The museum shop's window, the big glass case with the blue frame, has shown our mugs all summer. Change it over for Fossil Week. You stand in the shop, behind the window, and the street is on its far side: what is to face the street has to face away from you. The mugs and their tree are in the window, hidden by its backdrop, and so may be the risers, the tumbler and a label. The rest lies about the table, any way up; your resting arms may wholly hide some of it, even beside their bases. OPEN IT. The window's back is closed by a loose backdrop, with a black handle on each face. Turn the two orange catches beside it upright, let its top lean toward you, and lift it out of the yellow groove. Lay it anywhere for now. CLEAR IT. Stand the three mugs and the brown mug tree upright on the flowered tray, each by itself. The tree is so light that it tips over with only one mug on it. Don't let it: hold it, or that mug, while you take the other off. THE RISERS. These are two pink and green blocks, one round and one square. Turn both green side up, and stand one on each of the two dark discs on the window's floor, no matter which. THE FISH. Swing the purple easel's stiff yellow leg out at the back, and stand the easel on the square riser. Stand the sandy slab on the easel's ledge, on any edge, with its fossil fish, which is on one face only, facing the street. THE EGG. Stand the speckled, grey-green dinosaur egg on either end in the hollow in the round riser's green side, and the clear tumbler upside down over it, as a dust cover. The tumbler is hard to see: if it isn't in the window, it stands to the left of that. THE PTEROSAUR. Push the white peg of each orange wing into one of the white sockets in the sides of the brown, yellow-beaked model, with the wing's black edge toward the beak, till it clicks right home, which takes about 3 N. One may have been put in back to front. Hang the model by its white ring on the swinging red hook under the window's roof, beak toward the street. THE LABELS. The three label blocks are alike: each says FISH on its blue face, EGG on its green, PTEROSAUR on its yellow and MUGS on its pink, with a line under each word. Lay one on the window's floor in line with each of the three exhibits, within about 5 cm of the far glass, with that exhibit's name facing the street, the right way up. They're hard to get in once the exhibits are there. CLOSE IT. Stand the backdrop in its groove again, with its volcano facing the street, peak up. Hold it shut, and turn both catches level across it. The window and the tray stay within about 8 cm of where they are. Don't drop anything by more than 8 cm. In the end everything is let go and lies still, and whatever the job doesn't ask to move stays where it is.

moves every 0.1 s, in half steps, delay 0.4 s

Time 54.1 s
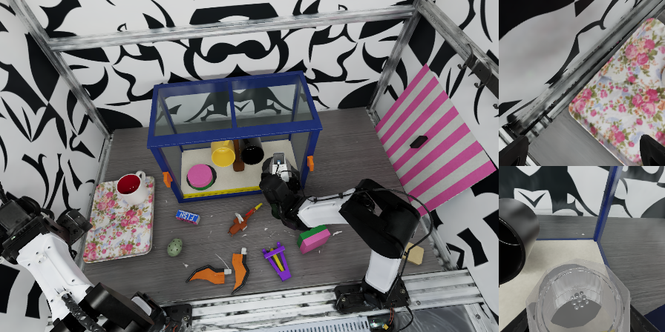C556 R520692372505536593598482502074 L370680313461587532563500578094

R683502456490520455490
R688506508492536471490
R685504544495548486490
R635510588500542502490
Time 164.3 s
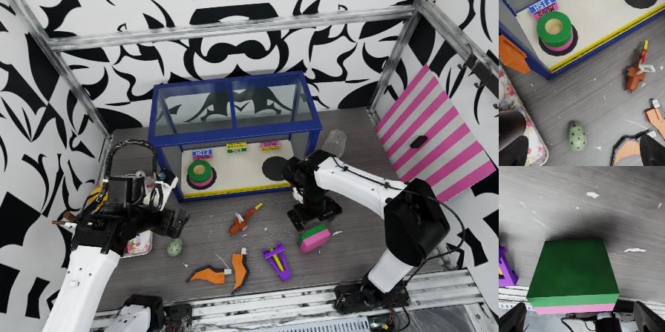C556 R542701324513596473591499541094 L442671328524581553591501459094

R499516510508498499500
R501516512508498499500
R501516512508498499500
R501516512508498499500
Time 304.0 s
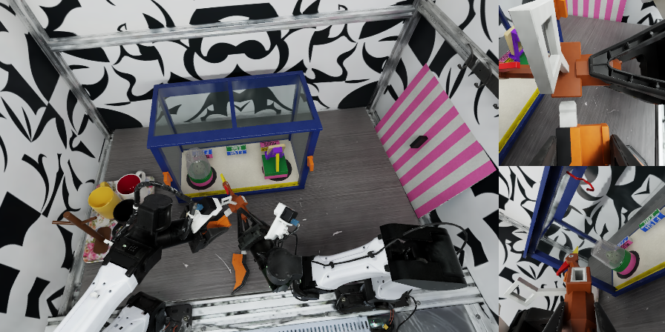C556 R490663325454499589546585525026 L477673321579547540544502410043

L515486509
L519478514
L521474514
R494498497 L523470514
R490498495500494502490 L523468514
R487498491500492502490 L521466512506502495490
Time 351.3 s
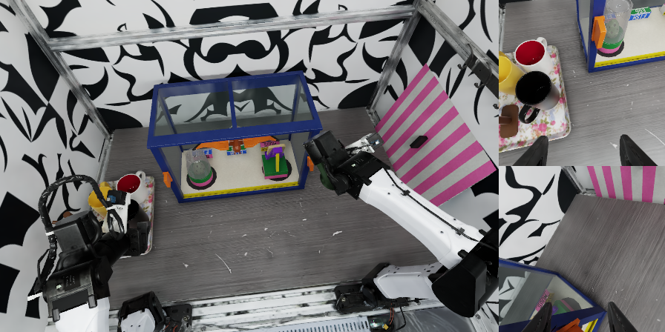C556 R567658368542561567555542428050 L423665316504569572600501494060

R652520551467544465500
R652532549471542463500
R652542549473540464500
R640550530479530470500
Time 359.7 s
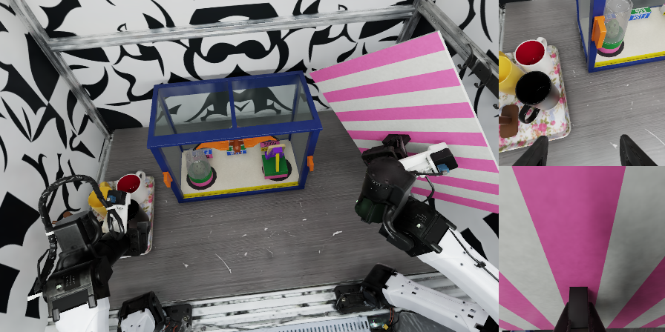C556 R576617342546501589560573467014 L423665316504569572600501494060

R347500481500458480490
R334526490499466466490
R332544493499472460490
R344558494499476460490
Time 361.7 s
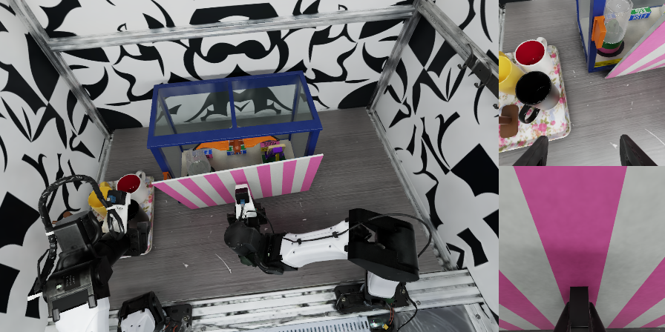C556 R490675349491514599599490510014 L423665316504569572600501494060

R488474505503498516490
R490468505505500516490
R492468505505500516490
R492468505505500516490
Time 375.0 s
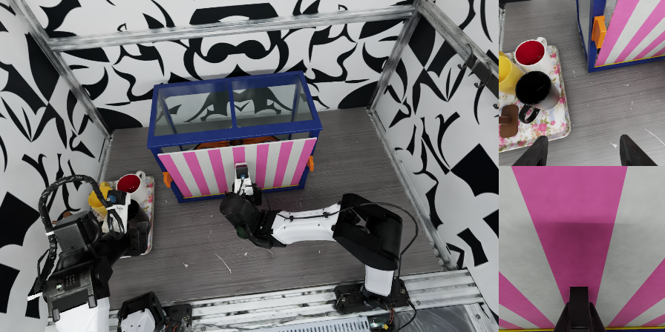C556 R487680361489524596599501511014 L423665316504569572600501494060

R502512498
R502512498
R502510500
R502510500
R502510500
R502510500
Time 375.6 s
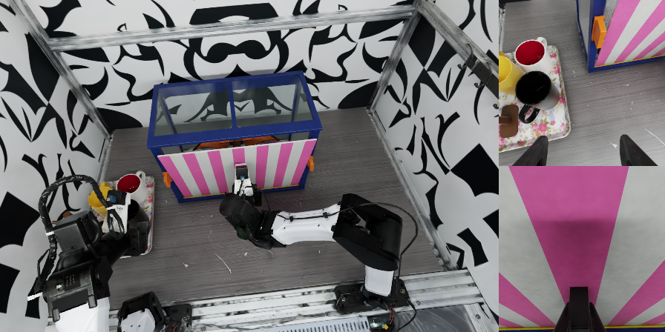C556 R487680361489524596599500512014 L423665316504569572600501494060

R502510500
R502510500
R502510500
R502510500
R502510500
R502510500
R503514506490500495490 L496494528514500505500
R505518512485500493490 L493488556525498512500
R500514520478498494490 L500490588543496514496
R498510526474498496490 L507484609557490515500
R496506526478498496490 L508480617567480510492
R494502522482498498490 L506468619574472504494
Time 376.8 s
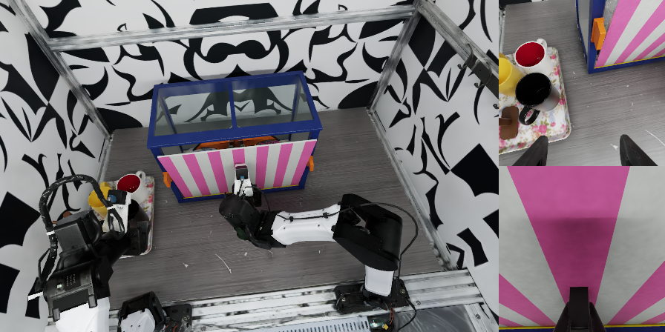C556 R487680361489526596599500511014 L424665319504568574600503492060

R495504514488498499490 L503464605577466495500
R495506510492498499490 L504462593573462488500
R495506508 L504464569564466483500
R495504508 L504462551558470481500
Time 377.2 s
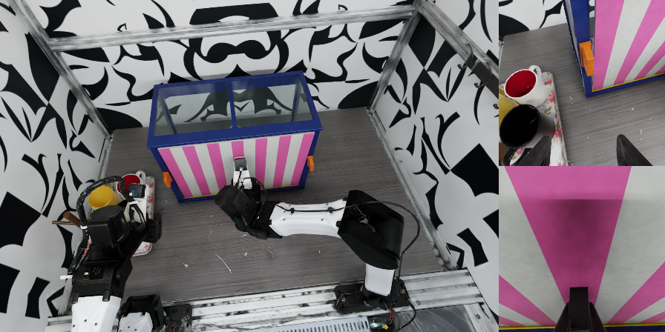C556 R487680364490534593599500511014 L430672333503552585599510490052

R497504508 L499464530544476484500
R497504508 L501476516531484487500
R497504506 L495470510525488490500
R497504506 L492476505517490491500
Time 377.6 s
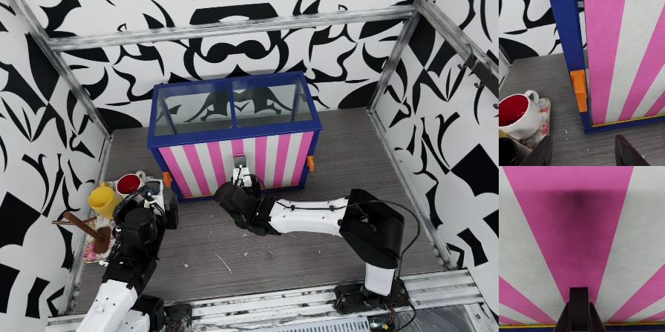C556 R487680365490536593599500511014 L434677344495533594600509502052

R497504506 L490482503512492495500
R498504504 L492486501508494497500
R498504504 L494490501506494497500
R498504504 L494494499504496498500
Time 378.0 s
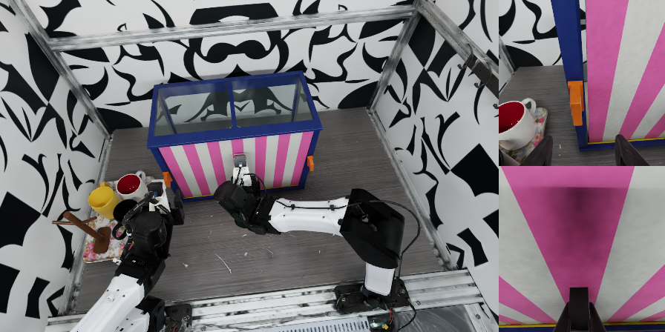C556 R487680365490537592599500511014 L435676346492523597600504507052

R498504504 L496496500
R498504504
R498504504
R498504504
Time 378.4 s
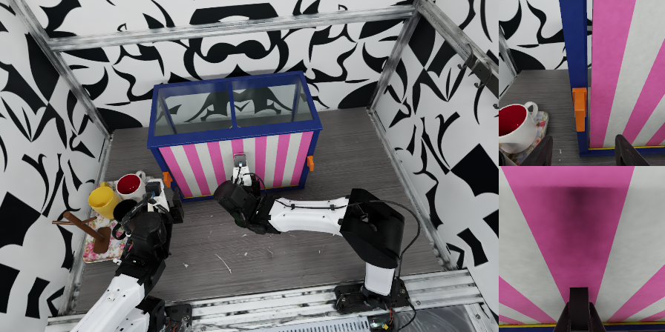C556 R487680365490537592599500511014 L434674346490521597600502509052

R498504504
R498504504
R498504504
R498504504 L497500508
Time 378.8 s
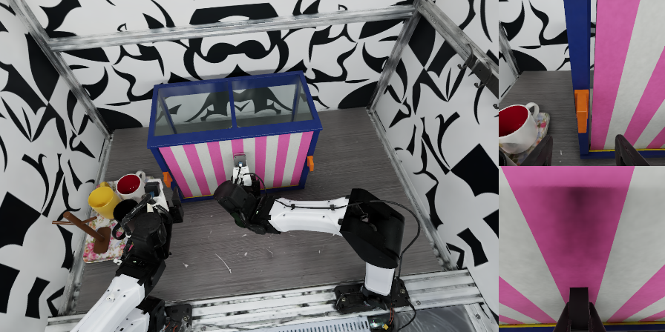C556 R487680365490537592599500511014 L434674346490520597599502510052

R498504504 L497500516502500498500
R498504504 L497500530
R498504504 L496498542
R498504504 L498496544504502498500
R498504504 L500486546506502499500
R498504504 L505468541512504497500
R498504504 L505458537514504497500
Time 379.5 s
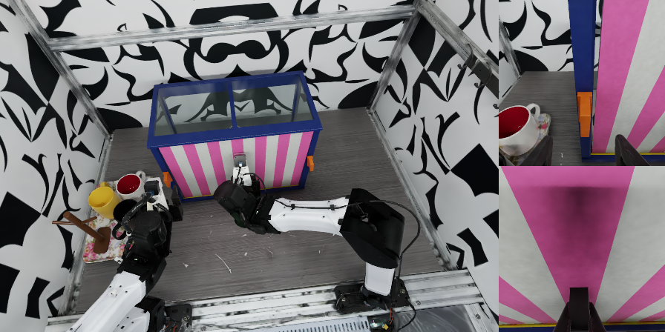C556 R487680365490537592599500511014 L433677349488521597599503512052

R498504504 L506462525512504497500
R498504504 L505468516508504499500
R498504504 L505472514506502499460
R498504504 L505476512506502499460
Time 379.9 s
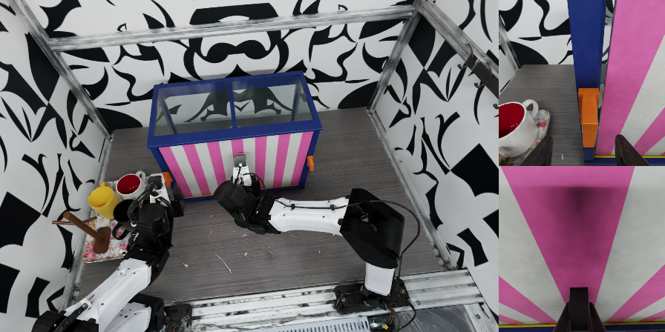C556 R487680365490537592599500511014 L432680354487523596599503513052

R498504504 L505478512506502501468
R498504504 L503480510504502500487
R498504504 L499480510504500500491
R498504504 L499480510504500500491
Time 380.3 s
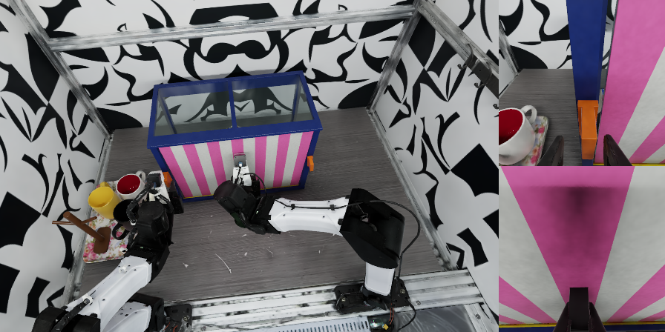C556 R487680365490537592599500511014 L432679355488522597599502512013

R498504504 L499480510504500500491
R498504504 L505478510508502479491
R498504504 L511476511510506457491
R498504504 L513472511512508427491
R498504504 L515470511516510403491
R498504504 L515464509520512389491
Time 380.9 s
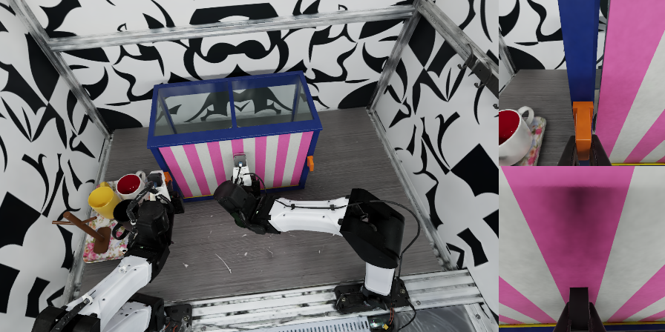C556 R487680365490537592599500511014 L433679355489522597599501511010

R498504504 L513460509522512381491
R498504504 L509454509523510379491
R498504504 L503452506525508378491
R498504504 L499452506525508380491
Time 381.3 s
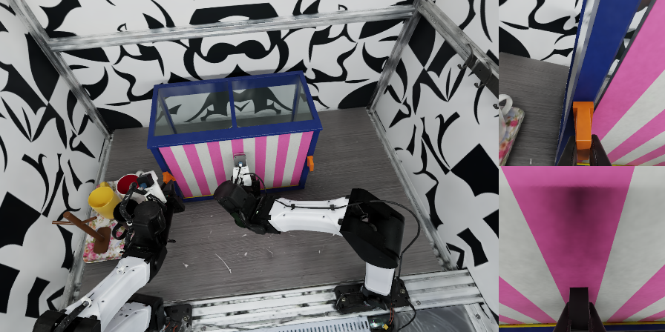C556 R487680365490537592599500511014 L435678355500521598592462508010

R498504504 L494452505524506382491
R498504504 L488458505521502395491
R498504504 L483466507516500407491
R498504504 L483480507510496433491
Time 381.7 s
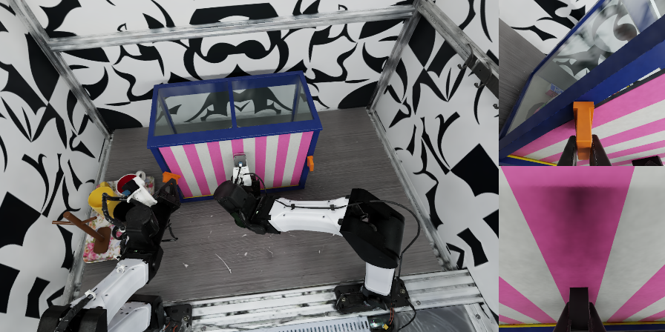C556 R487680365490537592599500511014 L438676355515511598556417501010

R498504504 L481492508504494454491
R498504504 L481496508502492474491
R498504504 L481498508499492484491
R498504504 L481498508499492492491
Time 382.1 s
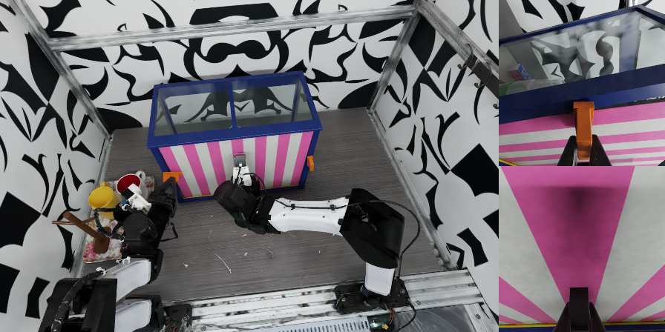C556 R487680365490537592599500511014 L439674355520497598511401495010

R498504504 L481500508498490496491
R498504504 L481500508498490498491
R498504504 L481500508498490498491
R498504504 L481500508498490498491
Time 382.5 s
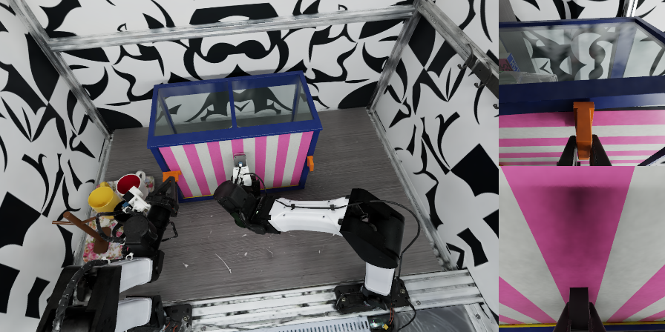C556 R487680365490537592599500511014 L439673355520494598501400494010

R498504504 L481500508500490498491
R498504504 L481500508500490498491
R498504504 L481500508500490498491
R498504504 L481500508498490500491
R498504504 L481500508498490500491
R498504504 L481500508498490500491
R498504504 L481500508498490500531
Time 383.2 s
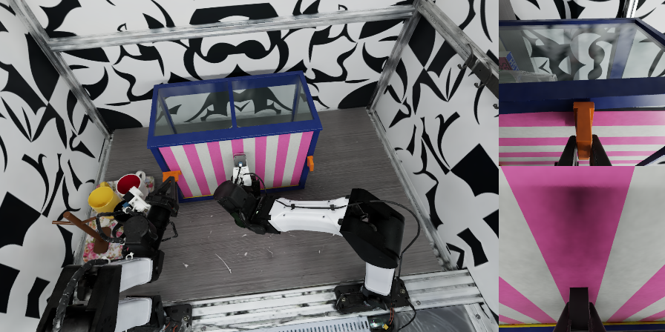C556 R487680365490537592599500511014 L439673355520494598499400494010

R498504504 L481500508498490502531
R498504504 L485502507498494502523
R498504504 L506512499
R498504504 L512512495498506502500
R498504504 L514510495498506502500
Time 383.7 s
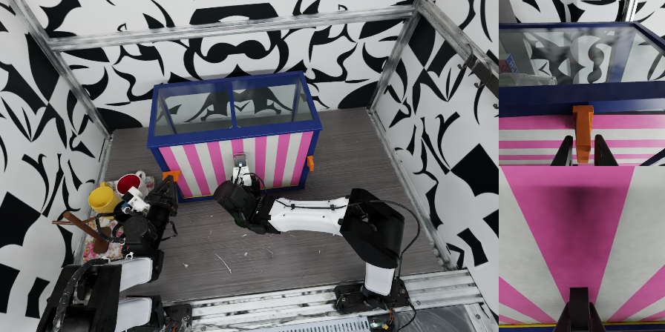C556 R487680365490537592599500511014 L436672357514493599499400493039

R498504504 L512508495498506502500
R498504504 L508504495
R498504504 L506504495
R498504504 L506504495
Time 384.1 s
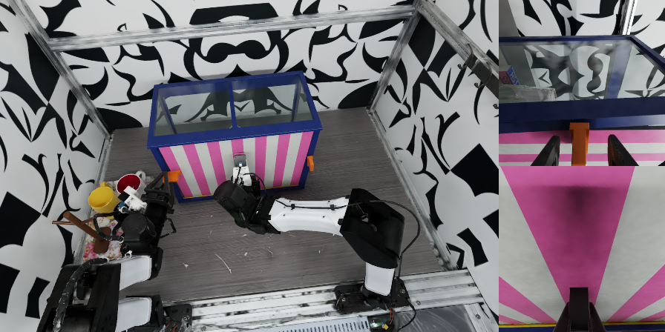C556 R487680365490537592599500511014 L435672357513494599499400494040

R498504504 L504502496
R498504504 L504500496
R498504504 L504498498
R498504504
R498504504
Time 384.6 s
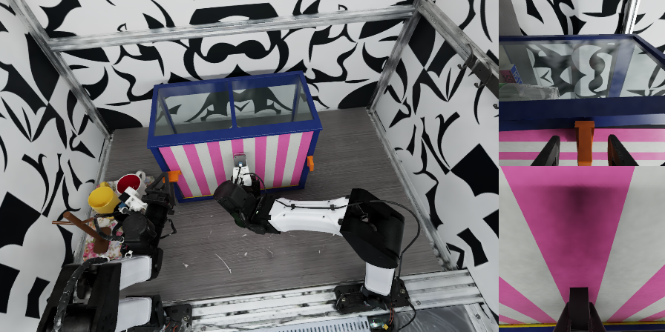C556 R487680365490537592599500511014 L435673357513495599500400495040

R498504504
R498504504
R498504504
R498504504
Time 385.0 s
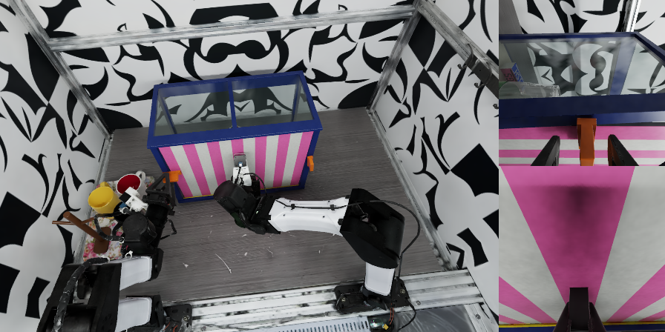C556 R487680365490537592599500511014 L436673357514495599500400495040

R498504504
R498504504500500500535 L497502490
R498504504500500500535 L494502481498500500500
R500490480502500500526 L491506465494500499500
R496446453509500507500 L492508455492500499500
R494416431515500511500 L491508461490500499500
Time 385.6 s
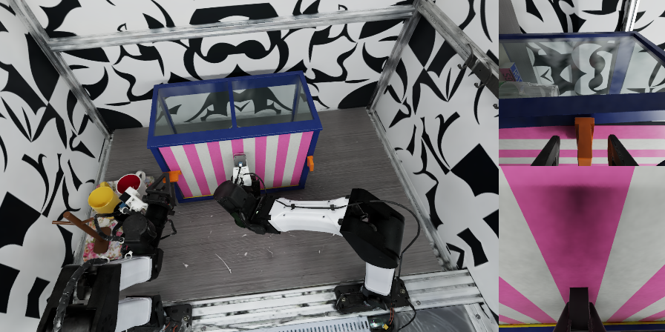C556 R487681365489539592599500512022 L436673356514495599500400495040

R495396417517500514500 L492514471486500501500
R516384431527500516500 L490508477484500501500
R538384451531500517500 L490502475484500501500
R573398490539502515500 L490486475488498499500
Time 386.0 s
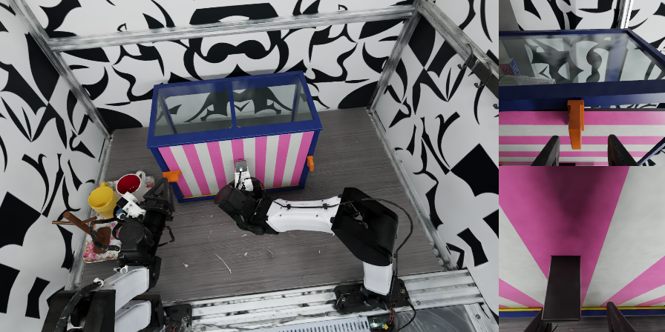C556 R488690360492547588599494512048 L436670349515493599500400493040

R585400519547500518500 L492476479492498499500
R608402527554500525500 L493474487494498499500
R624396527560502531500 L491472493496498500500
R629388513565498532500 L492484499
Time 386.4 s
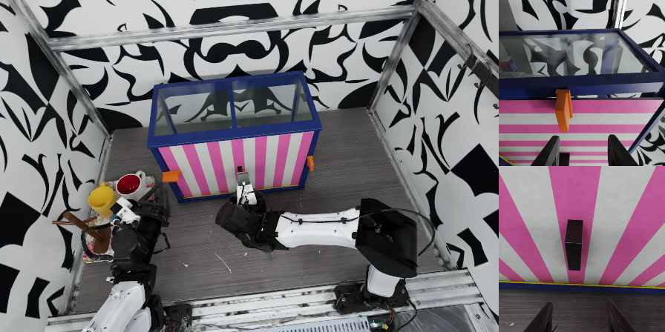C556 R493685350488543589598494516048 L435666344515493599500400493040

R628380507569494532500 L494490503
R617380518567494518500 L495494506
R606380531566496506500 L495488506
R575388533556498499500 L495482506
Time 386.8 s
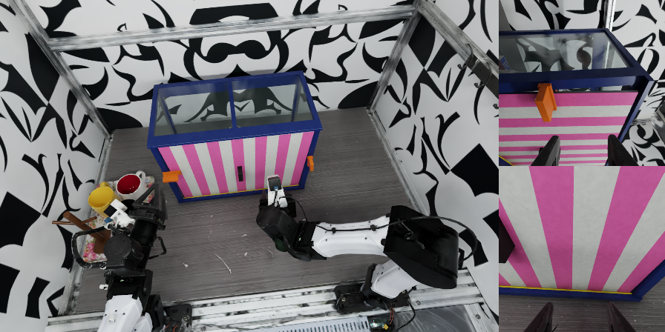C556 R518687352488529595599492515048 L434661341515492599500400492040

R554404525547500496500 L496480504
R521416510538498499500 L496482504
R502424502532496503500 L496490504
R494426497528496506500
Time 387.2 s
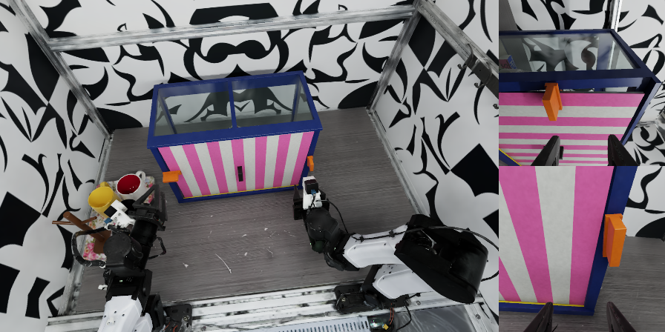C556 R540685357491513599599487511048 L434663341515495599500400495040

R498428498525500508500
R502432496523502508500
R502432496523502510500
R502436496523502510500
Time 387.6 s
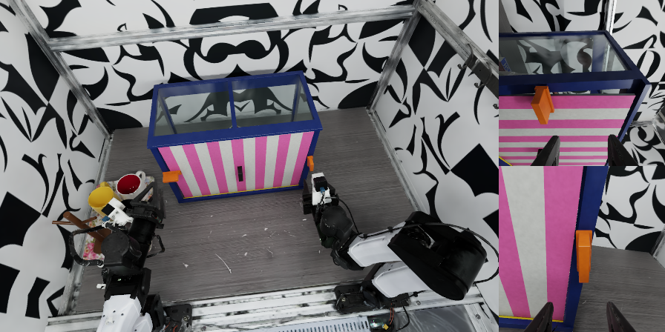C556 R542683359489508599598483513048 L434661341515494599500400494040

R502450498519502510500
R502466500511502507500
R502480500507502507500
R502490500
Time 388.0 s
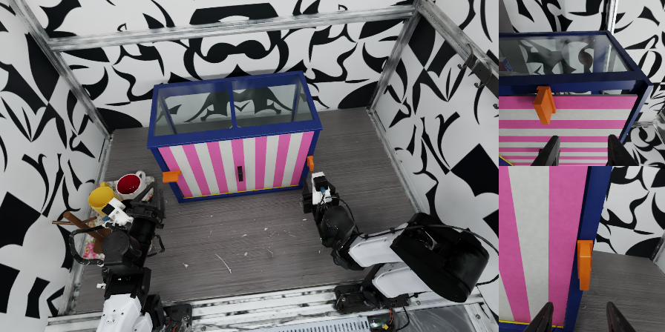C556 R542678359488503599598483512048 L434661342515494599500400494040

R502496500
hold
R498506502
R498506502
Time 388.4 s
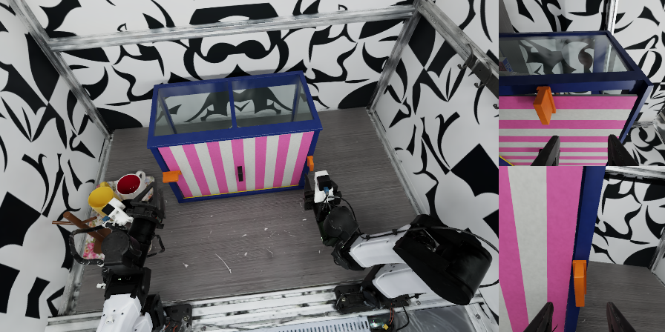C556 R542674359489497599598485511048 L434661342515494599500400494040

R498506502
R498506502
R498506502
hold
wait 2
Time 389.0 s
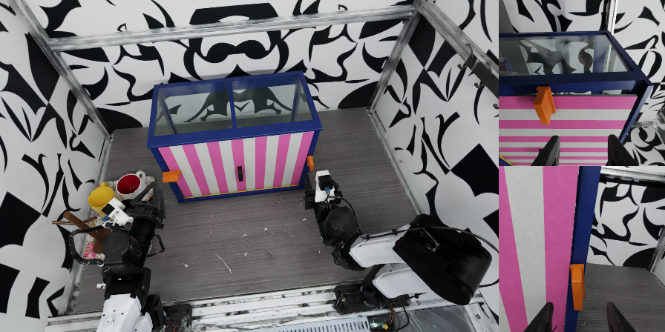C556 R543674359489496599598485510048 L434661342515494599500400494040

hold
R497498508
R497498514
R494500528
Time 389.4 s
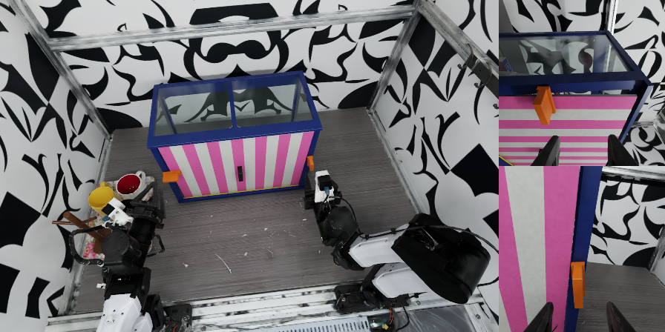C556 R542674359489497599598485510048 L434661342515494599500400494040

R493502536502498500500
R493502540
R491496537504496502500
R492488527506494505500
R490486519506494505500
R493490509506494503500
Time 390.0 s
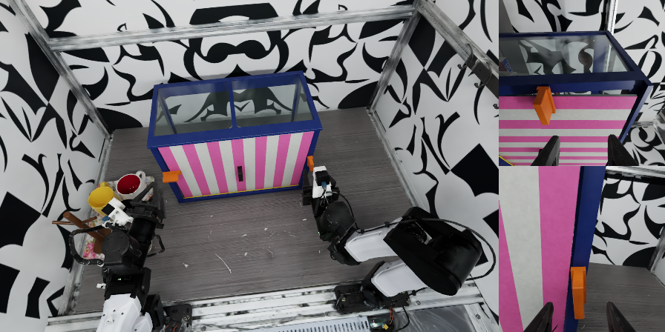C556 R542676364491498600598484509048 L434661342515494599500400494040

R496492504504496502500
R498492502504498502460
R498490502504498502460
R498490502504498502472
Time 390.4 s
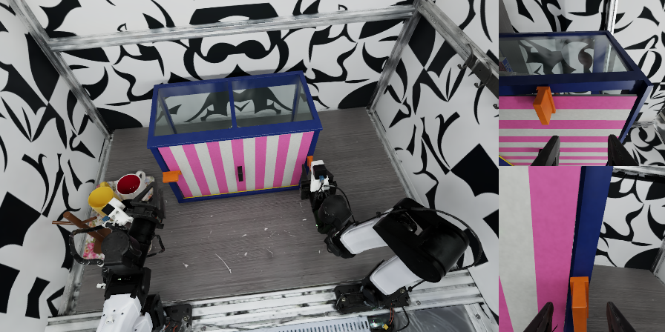C556 R541675368489497599598485510048 L434661342515494599500400494040

R496490500504496502490
R496490500504496502491
R496490500504496502491
R492490499502494526491
